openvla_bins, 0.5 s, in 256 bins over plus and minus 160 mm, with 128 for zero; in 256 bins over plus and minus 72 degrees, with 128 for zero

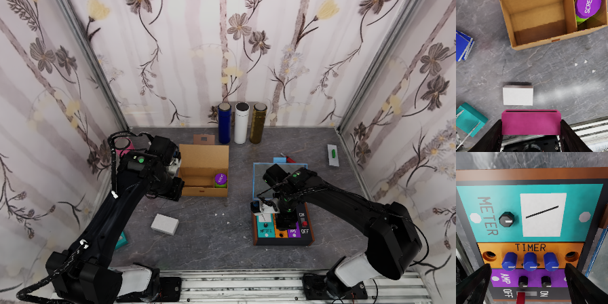R 191 236 820, -2 64 77, 2 -77 64, 83. L -190 134 749, 5 42 90, 97 20 -14, 59. Camera 882, 1 -62 -78

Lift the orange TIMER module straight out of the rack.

128 135 136 128 128 128 213 128 128 128 128 128 128 122
